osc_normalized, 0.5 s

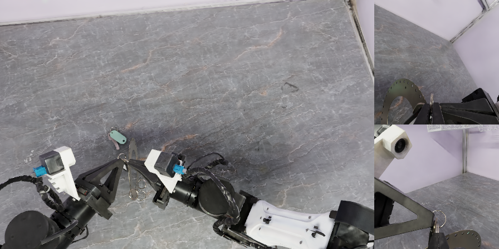R 251 96 168, 50 86 -1, 86 -50 -12, 2. L 251 131 178, 74 -64 -20, -39 -65 65, 2. Camera 127 3 741, 33 -3 -94, -11 -99 0

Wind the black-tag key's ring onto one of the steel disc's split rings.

[-0.005, 0.003, -0.002, 0.001, 0.004, -0.019, 1.00, 0.014, 0.015, -0.024, -0.410, 0.362, -0.032, 1.00]
